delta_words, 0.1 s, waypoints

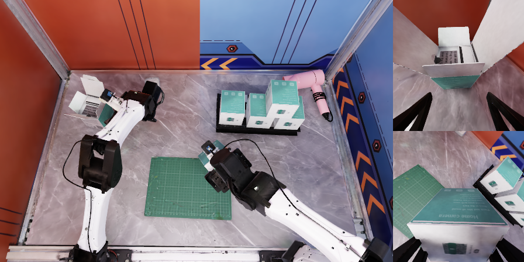R 71 788 268, -21 78 59, 76 -25 60, 81. L -322 861 500, -82 51 28, 33 1 94, 93. Camera 950, -1 90 44, 100 1 0

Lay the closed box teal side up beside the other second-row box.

R right 17 up 22 away 41 tipaway 16 cw 10 tipleft 10 close 6 L right 0 tipaway 0 open 1
